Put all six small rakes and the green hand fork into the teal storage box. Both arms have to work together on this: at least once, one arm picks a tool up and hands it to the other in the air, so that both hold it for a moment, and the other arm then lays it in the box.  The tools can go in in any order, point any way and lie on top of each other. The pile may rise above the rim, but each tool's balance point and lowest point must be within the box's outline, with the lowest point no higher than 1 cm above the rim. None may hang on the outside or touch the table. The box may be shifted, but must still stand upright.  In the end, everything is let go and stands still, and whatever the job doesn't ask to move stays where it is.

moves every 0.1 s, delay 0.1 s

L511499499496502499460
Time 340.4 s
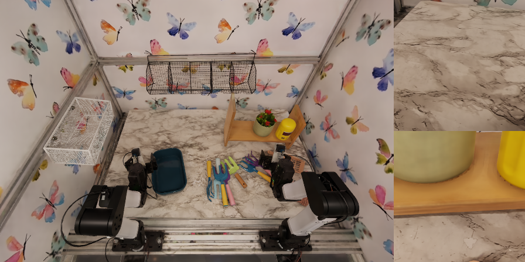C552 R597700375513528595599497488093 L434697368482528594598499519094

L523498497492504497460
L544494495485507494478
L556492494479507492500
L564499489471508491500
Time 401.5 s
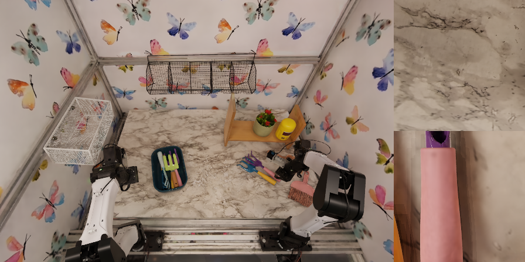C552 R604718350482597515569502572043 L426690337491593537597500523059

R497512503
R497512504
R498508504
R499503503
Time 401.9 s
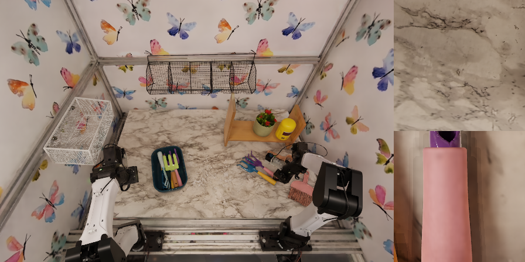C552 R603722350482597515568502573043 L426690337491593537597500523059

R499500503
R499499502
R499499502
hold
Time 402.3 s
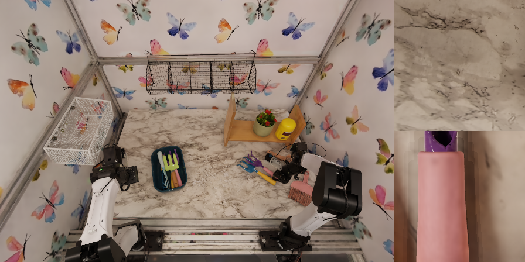C552 R603722350482597516568501573043 L426690337491593537597500523059

hold
hold
hold
hold
R498499498500501500460 L510497502500502495500
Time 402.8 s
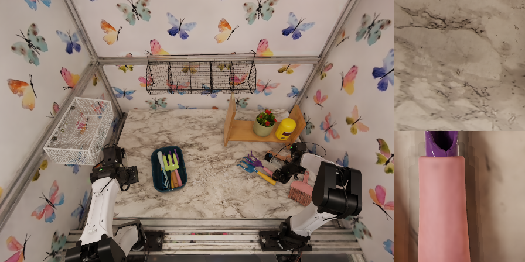C552 R603722350482597516569501573043 L426690337491593537597500523059

R495499495500501500460 L519495504501504490500
R496499495500500500477 L537490508502509480500
R497499495500500500478 L552488509502512472500
R499488496499500500478 L565486509502515465500
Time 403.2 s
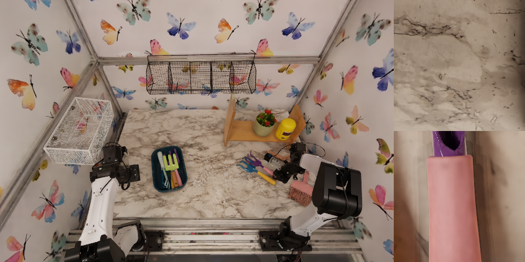C552 R602722350482597516569501572024 L433687340505591541598488516059

R499476496 L571485508501516462500
R499460496 L574483508501517459500
R500446501 L575481509501518458500
R499430501 L575478511503517458500
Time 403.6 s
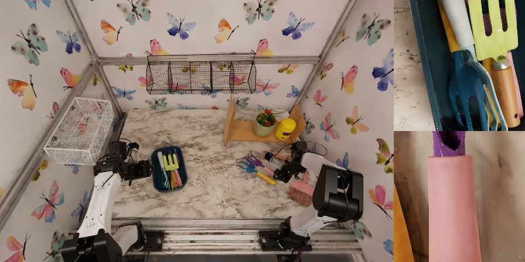C552 R602714350482597516569501572024 L453684342542583538589455499059

R497421496 L575475513504517457500
R480432490500504508490 L574474512504517457500
R465446485501509516490 L572477511503517457500
R444469481502514526490 L569476511503517458500
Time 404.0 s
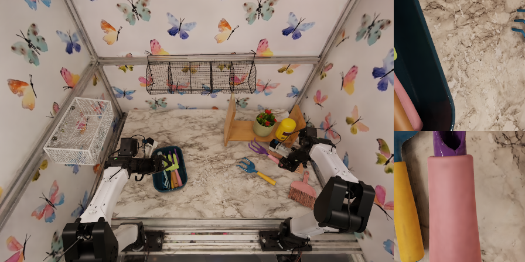C552 R599693352479595522571499570023 L474679346575559531565426483059

R432479485505518533490 L567473512504517459500
R426485490508521537490 L554473511504514464500
R426483498511523539490 L543474509504512470500
R427478507514525539490 L525477505504508480500
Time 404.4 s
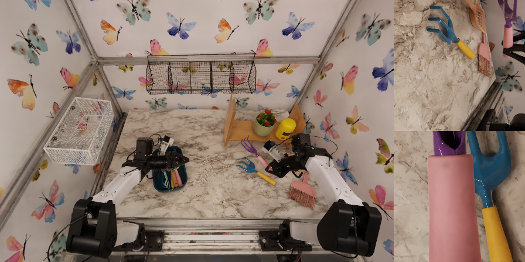C552 R576691344456585529579521558023 L492675350593530520534409476059

R428475513515526540490 L514482502504506487500
R430471516508519540490 L506488498503504493500
R433468519501512541490 L503496496500504496500
R435465520495504542490 L502501495498503497500
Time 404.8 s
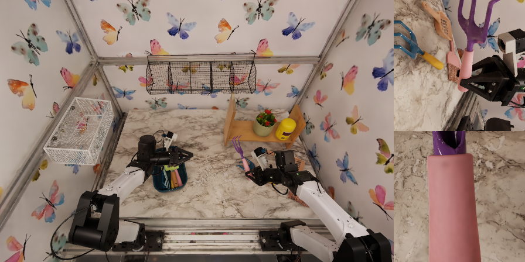C552 R553690342437566541577546545023 L495670352596520519525408471059

R433468515491497542490 L502503495498503498500
R432469509489492542490 L502504496498503499500
R431467506489490542490 L501504497
R432464504491489542490 L501502498
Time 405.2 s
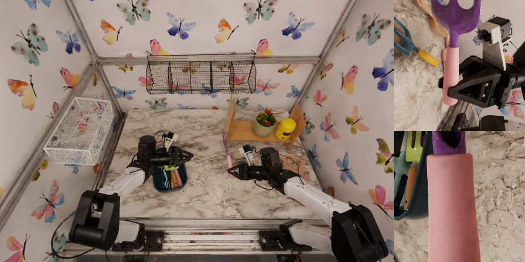C552 R533689343415545527552578533023 L495671351597518517523407472059

R434460503493489542490
R445458504497491537490
R457455505500493533490
R475456506505497525490
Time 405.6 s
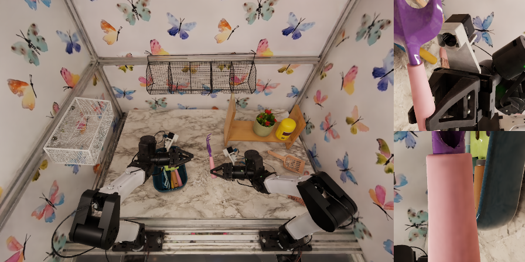C552 R514689342403521513523595520023 L496671350597518516522407471059

R488459507509499518490
R496463507511501513490
R498471506511501509490
R498478505509501506490
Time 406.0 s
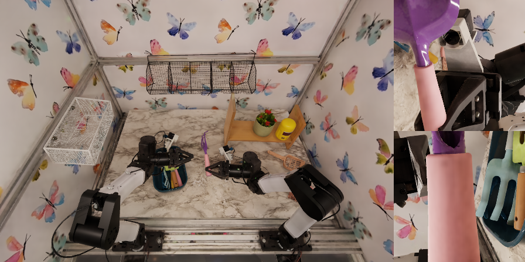C552 R512683342401510512512597520023 L496671350597519516522407472059

R499481505509501505490
R499484505508501504490
R499486504507501504490
R499489504505501503490
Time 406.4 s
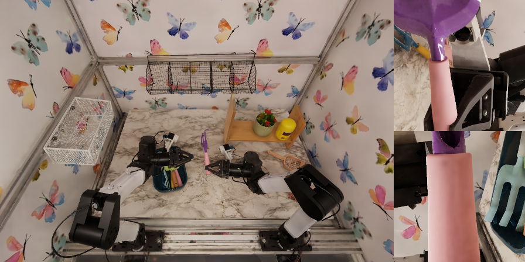C552 R511680343401506513509596525023 L496671350597519516522407472059

R500494502503500501490
R500497502
hold
hold
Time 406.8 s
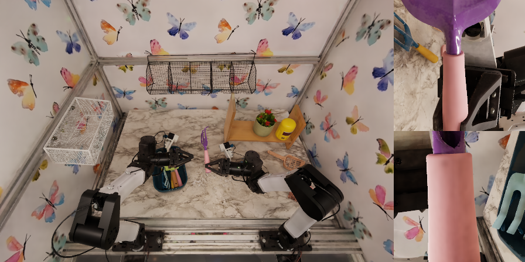C552 R511678344401504513507596528023 L496671350597519516522407472059

R501502500
R501502500
hold
hold
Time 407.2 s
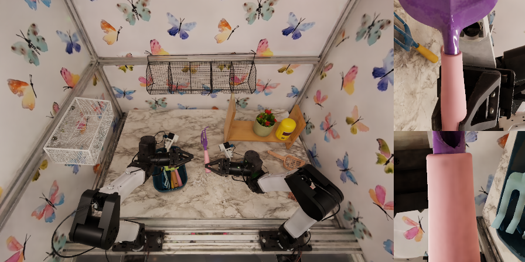C552 R511679344401505513508596527023 L496671350597519516522407472059

hold
hold
L512503503
L525507506
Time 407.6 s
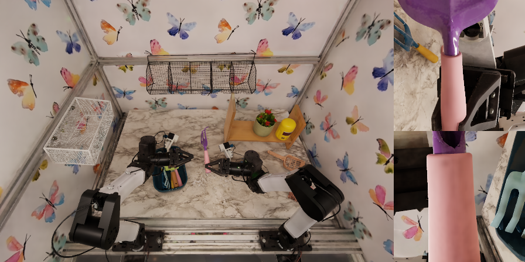C552 R511679344401505513508596527023 L496671350597519515522407472059

L539511510
L545511514502497499500
L537505516503495498500
L527497517504494497500
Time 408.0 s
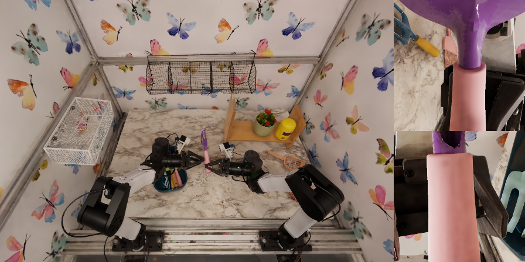C552 R511679343401505513508596527023 L511679349597521510523406474059

L518492517505494497500
L515491515504494498500
L510493511503496498500
L505495507502497498500
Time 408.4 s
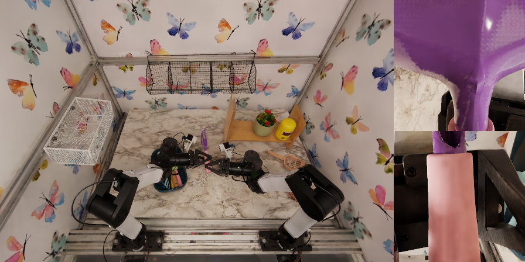C552 R511679343401505513508596527023 L516678352597520513523407473059

L500496506502497499460
L500496505502497499460
L500496504502498499460
L499497504501498499478
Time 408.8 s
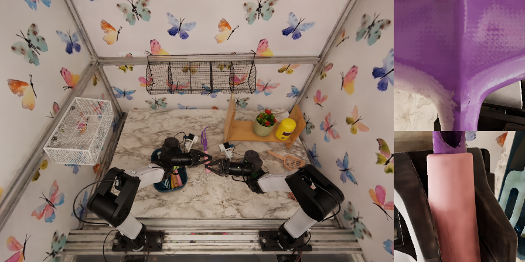C552 R511679343401505513509596527023 L517677353597519514522407472022

L499497504501498499478
L500497503501498499479
L500497503
L499498503
L499498503
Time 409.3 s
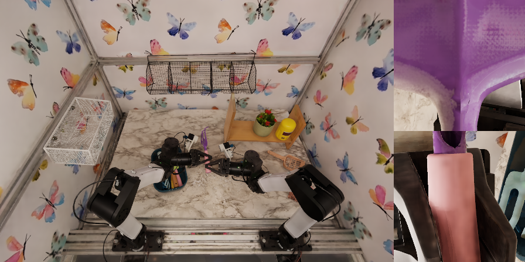C552 R511679344401505513508596527023 L517677353597519515522407472022

L500498502
hold
hold
R500502499
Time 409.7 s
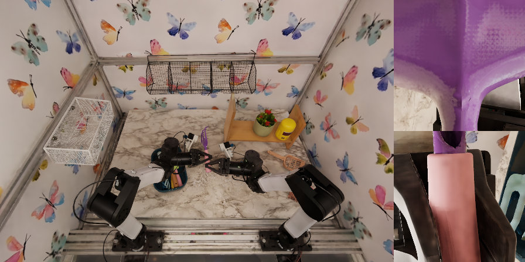C552 R511678344401505513508596528023 L517677354597518515522407471022

R500502498
R500502498
R500502498
R500502498
R500502498499500500524
R500502498499500500524
R500502498499500500520
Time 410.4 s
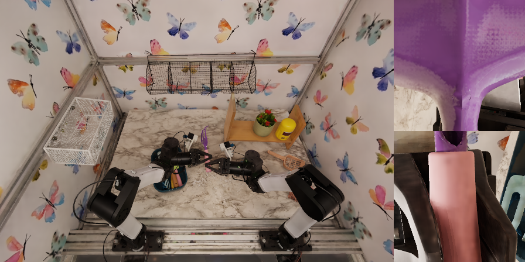C552 R511678344401504513508595529046 L517676355597518518523407472022

R500504498 L500503496
R500504499 L500503495499503500490
R500503500 L500503495499503500490
R514501499 L488501492499503500490
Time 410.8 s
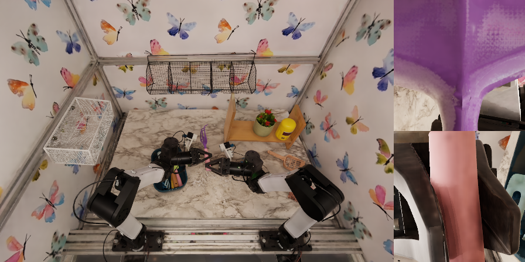C552 R511678344401504513508596529046 L517676355597518519523407471022

R527500498 L476499491499503501490
R548499497501502496506 L463500491497500507490
R562499500503503493506 L457497491496497513490
R561505499509507482500 L462502489491495523490
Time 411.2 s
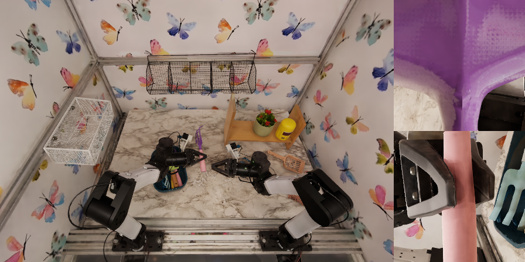C552 R524676344402505517510595530051 L507676354595523521528407474022

R555515497511509472500 L467510489486493531490
R552526495511511465500 L468518491483491538490
R554533498510513461500 L462527490480488542490
R560538501510516458500 L458532486478487544490
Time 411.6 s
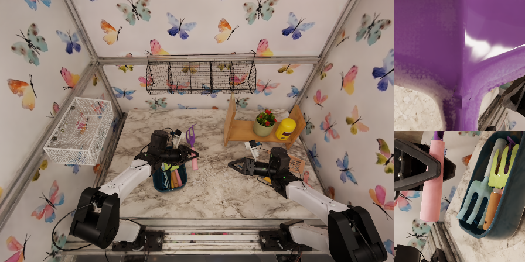C552 R540675344409524533537582544051 L499675355583550526554417486022

R562538499510517457500 L455531484478486544490
R562534498508509456500 L455531483478487545490
R562528499505502456500 L454530483477486545490
R561524499499491456500 L452528484478486545490
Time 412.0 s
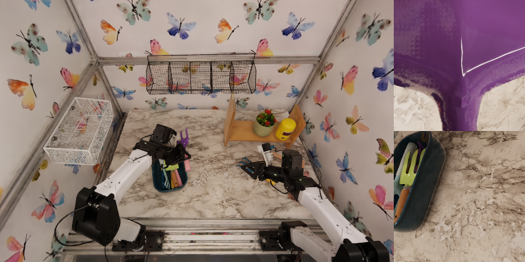C552 R559682346430551550571554544051 L490681355553581524582444507022

R559525494494482457500 L450524483478485545490
R557527488488476457500 L454520483480485543490
R556526482486473458500 L459517483481486541490
R555523479485472459500 L465522483486489531490
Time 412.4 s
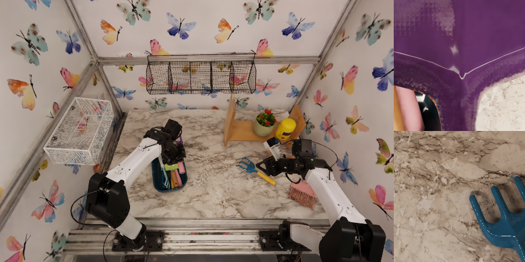C552 R577686349451578539580524554051 L481687354517598514595480523022

R556520479485472460500 L468527484490492521490
R548517480485476466500 L474532485493495513490
R541513481486480472500 L482536487495497509490
R527509482489487482500 L489534494497497506490
